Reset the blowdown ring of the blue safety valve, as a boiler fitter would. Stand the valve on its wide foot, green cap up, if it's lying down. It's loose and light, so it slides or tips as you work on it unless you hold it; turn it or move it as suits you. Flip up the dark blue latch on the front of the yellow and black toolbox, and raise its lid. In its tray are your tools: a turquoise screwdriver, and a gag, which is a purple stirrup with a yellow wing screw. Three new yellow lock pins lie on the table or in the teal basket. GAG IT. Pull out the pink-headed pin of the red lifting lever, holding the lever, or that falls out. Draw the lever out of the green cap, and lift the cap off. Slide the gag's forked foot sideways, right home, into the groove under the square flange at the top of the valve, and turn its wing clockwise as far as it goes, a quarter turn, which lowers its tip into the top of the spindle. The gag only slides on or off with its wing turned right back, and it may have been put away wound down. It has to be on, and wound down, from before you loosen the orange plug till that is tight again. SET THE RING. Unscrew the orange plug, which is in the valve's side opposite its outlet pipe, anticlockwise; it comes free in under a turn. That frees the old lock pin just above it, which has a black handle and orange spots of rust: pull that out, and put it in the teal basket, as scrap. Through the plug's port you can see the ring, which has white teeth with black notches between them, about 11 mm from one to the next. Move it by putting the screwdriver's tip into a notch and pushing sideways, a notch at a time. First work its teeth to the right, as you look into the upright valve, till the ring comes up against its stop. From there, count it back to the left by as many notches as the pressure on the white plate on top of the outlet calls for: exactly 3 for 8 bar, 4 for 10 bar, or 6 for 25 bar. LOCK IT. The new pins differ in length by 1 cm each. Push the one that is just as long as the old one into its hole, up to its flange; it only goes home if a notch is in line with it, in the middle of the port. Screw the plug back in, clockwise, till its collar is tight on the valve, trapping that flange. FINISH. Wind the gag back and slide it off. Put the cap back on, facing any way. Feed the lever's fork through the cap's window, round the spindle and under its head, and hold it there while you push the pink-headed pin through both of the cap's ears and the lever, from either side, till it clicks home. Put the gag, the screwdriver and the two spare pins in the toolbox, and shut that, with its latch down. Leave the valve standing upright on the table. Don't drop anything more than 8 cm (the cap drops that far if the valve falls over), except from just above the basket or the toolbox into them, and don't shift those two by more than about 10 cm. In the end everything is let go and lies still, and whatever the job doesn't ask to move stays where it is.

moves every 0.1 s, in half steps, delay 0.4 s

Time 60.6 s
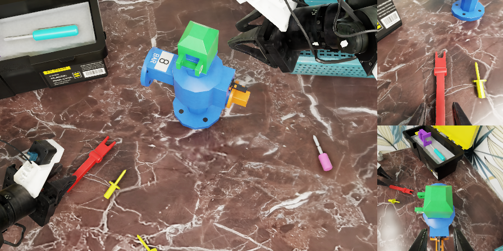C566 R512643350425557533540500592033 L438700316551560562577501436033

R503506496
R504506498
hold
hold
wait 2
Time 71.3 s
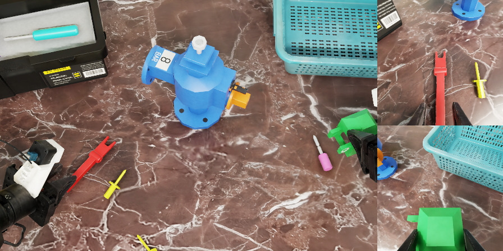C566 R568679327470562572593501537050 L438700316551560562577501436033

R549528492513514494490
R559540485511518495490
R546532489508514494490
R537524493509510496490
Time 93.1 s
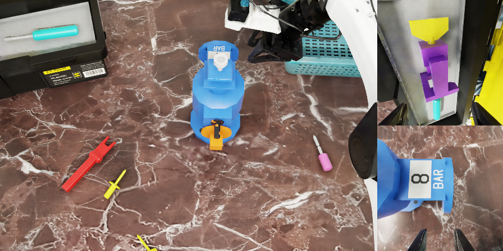C566 R524682368445583504506499600034 L398671376503594534484467593078

L456514483486476540500
L464514486488480535500
L471526492489486523500
L477540498492492515500
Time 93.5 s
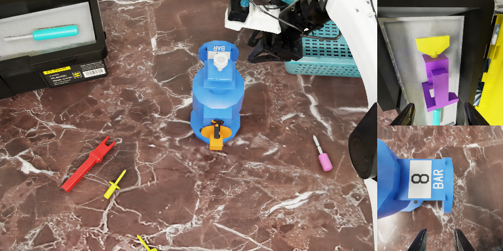C566 R524682368445583504506499600034 L393671375491595531482468593060

L481554502491494509500
L486558509494496505500
L487548515
L490548516
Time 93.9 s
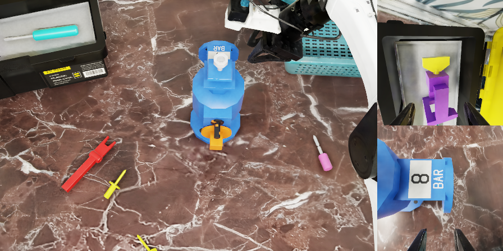C566 R524682368445583504506499600034 L388671373475593527479468592060

L491542513
L490538512
L489540510
L488546508
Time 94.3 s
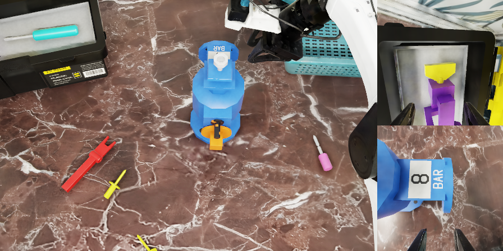C566 R524682368445583504506499600034 L387676374473593524478470593060

L486546509
L486546509
L489544505495500503500
L492542502493500503500
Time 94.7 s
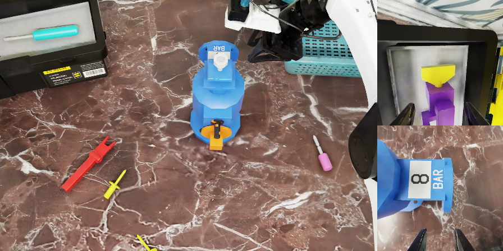C566 R524682368445583504506499600034 L386678375473593525478468592060

L494538501493500503500
L495532503495500503500
L495532503495500503500
L494532501492500502500
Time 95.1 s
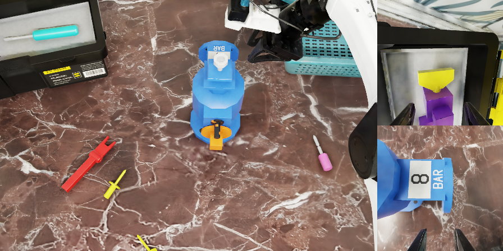C566 R524682368445583504506499600034 L385680376473593526478468592060

L496530500494500501500
L497520499
L497504499
L498494501
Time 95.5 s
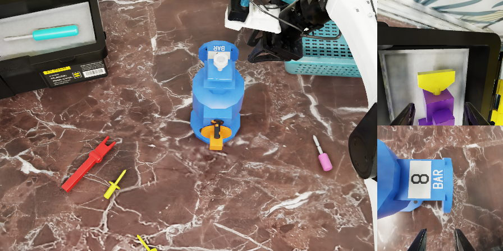C566 R524682368445583504506499600034 L385681376472593526478468592060

L498494501
L500494500
L500496500
L500494500
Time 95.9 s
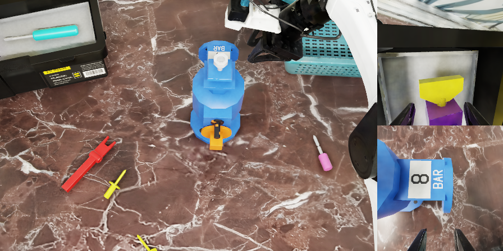C566 R524682368445583504506499600034 L385685376472593523478471593060

L500496500
L500496500
L500496500
L500496500
L500496500
L500496500
L500496500
L501496502
L501496502
L500496500
L500496500
L501496502500500500460
L500496500500500500460
L502496499500500500460
L502500499498500501462
L501502497498500501462
L502500499498500501462
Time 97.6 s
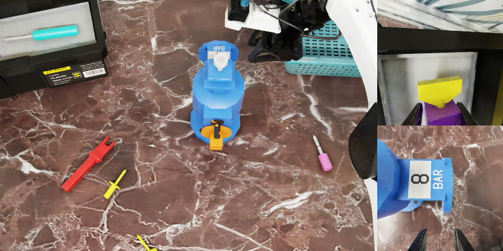C566 R524682368445583504506499600034 L384684376472593523478470593040

hold
hold
L502504499
L502506499
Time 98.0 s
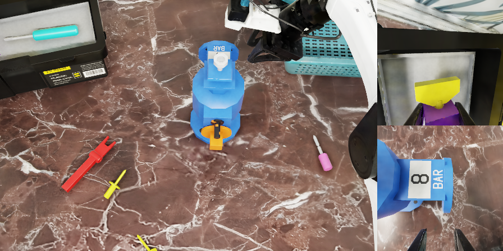C566 R524682368445583504506499600034 L384684376472593523478470593038

L500506500
L500506500
L500480500504500500490
L502456499508500503490
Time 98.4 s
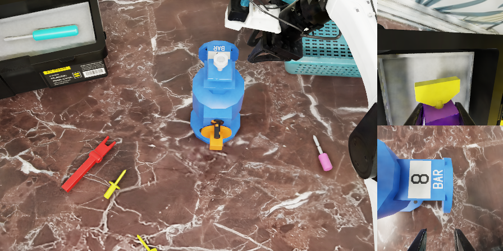C566 R524682368445583504506499600034 L384683376472593523478470593038

L500432500512500503490
L500408500518500505490
L500390500522500505490
L500382496522500505490
L500402496518500505490
L501428493512500503490
L502456490507500501490
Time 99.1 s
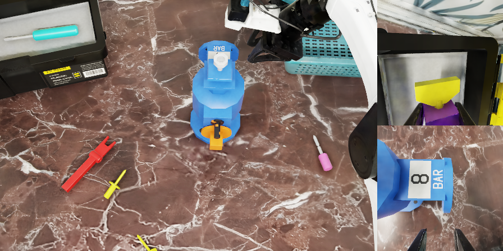C566 R524682368445583504506499600034 L384679376471592526478468592038

L502468490
L502468495507500501490
L503468496507502501490
L503468496507502501490
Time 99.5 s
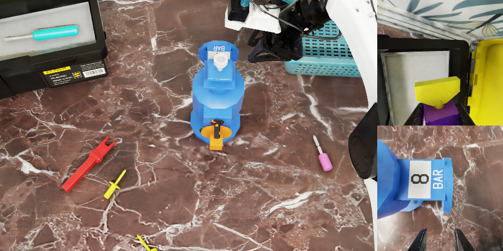C566 R524682368445583504506499600034 L384669377469590531479461590038

L501476497507500501490
L502488499
hold
L499510507
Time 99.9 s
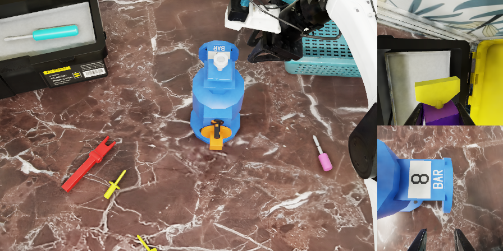C566 R524682368445583504506499600034 L384668376469590532479461590038

L499512507
L499510507
L501510506
L500510504
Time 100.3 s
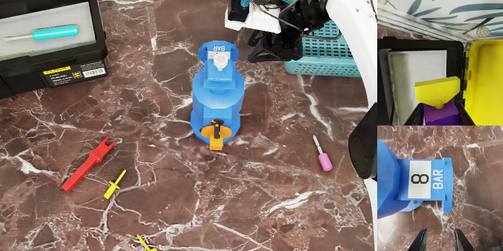C566 R524682368445583504506499600034 L384664375468589534479459589038

L499510503
L499510503
L501510502
L500510500
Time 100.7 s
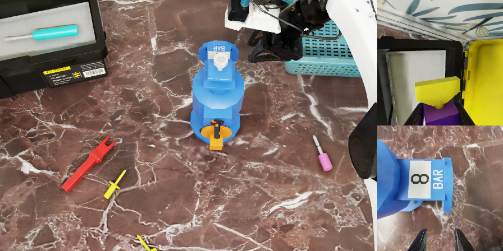C566 R524682368445583504506499600034 L384664375468588535479458588038

L500510500
L500510500
L501508502
L501506502
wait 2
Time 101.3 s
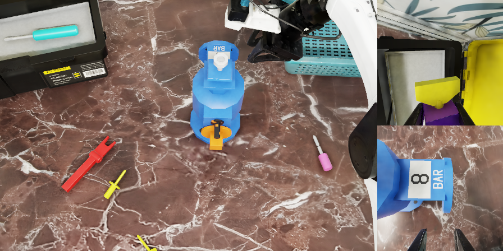C566 R524682368445583504506499600034 L384664376468588535479458588038

L500494500
L500494500
R503472465503508505500 L530484479516520506490
R506444430504518509500 L558476459530540512490
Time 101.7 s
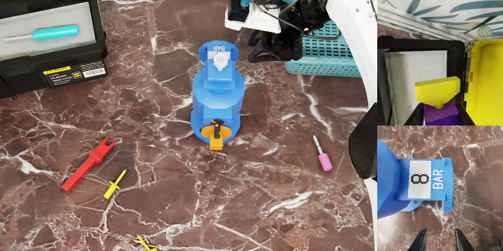C566 R524682368445583504506499600034 L384666376469589533479459589038

R508408403507526514500 L585452446547556519490
R504356416522530518500 L592396475575566522490
R499346425528532522500 L595386490582570522467
R497370417522534523500 L598414482574572524468
R490396405512536525500 L596434482569572524468
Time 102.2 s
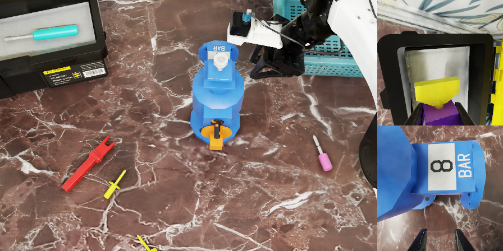C566 R525685359446584499510507599034 L389674367471590532487463592035

R482406400510538526500 L599440479569572524490
R476406396511542528500 L601434475574572524490
R476406396513546527500 L604430472577574525490
R475412399514552529500 L607426468578574524490
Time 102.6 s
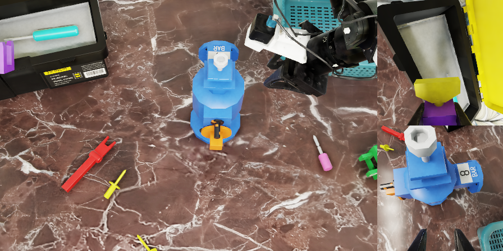C566 R528665344442579518525497597034 L403666357480573565518438576033

R474420401513556531500 L608426466578574524490
R470436406512564534500 L611428459578574524490
R465442410511572537500 L613430454578576524490
R456458423513582540500 L614432447578576524490
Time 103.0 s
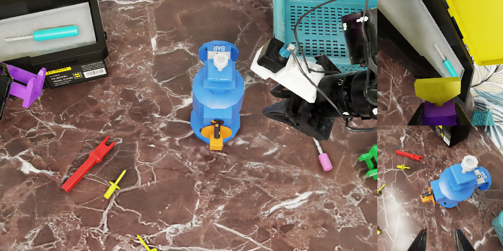C566 R524652325438572532542496591034 L417667348500555584545425549033

R453470436512592543500 L613432441580576523490
R448498465514600547500 L616432433582576522490
R444512489515606548500 L616432428582576522490
R441528511518606551500 L614434423583576520490
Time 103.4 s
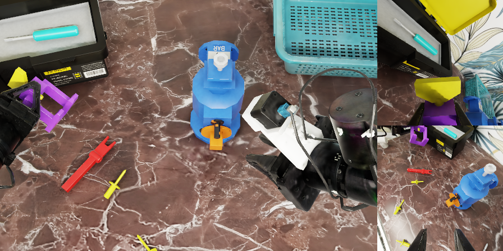C566 R515644302438563547558497581034 L432667341526533591562422511032

R435536518521600552500 L612442419581576521490
R466512521521576548500 L609450414581574521490
R497476521517550545500 L608450407583574520490
R516446523515532540500 L605452405583574520490
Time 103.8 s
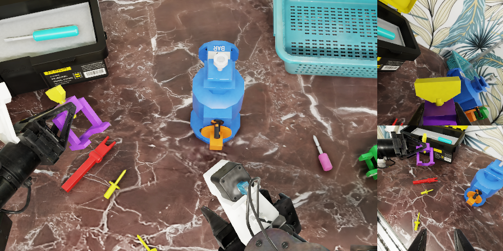C566 R501648288449555566580501560034 L447666332555514582565430469032

R515448517512522530500 L600458403582574518490
R513458514509516522500 L597462402581572516490
R512462510508512521500 L594466405580572514490
R509466509508508516500 L591468407580572514490
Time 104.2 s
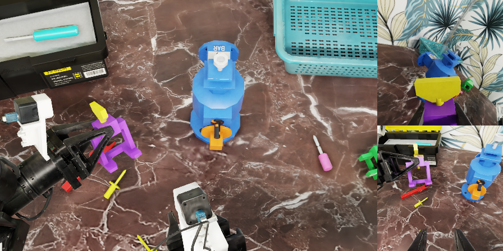C566 R492657288467547582594506534034 L464666323580501559551448431032

R507474505505504511500 L589476408578570513490
R504490503 L558484432558550510490
L528498457534530506490
R497508499 L505504478517514503490
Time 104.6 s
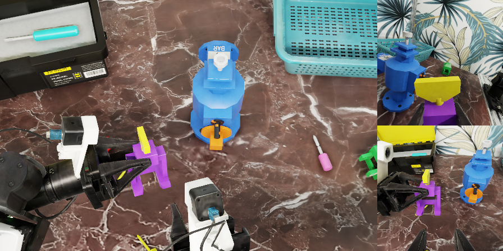C566 R494654290469541586595513528034 L480665311596497526524475406032

R499508498 L498500487510508502490
R499508498 L499496489509506500490
R499508498 L500492491508506498490
R499508498 L499490494508504498490
